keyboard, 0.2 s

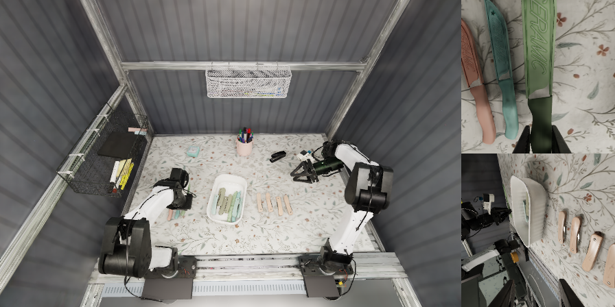R 285 716 459, -86 51 -6, 51 86 -3, 39. L -217 822 369, 1 98 19, 100 0 -6, 18. Camera 880, 0 77 64, 100 0 0

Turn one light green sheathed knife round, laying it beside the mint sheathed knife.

R> a1 w1 L> f20 s2 k1 q1 x18
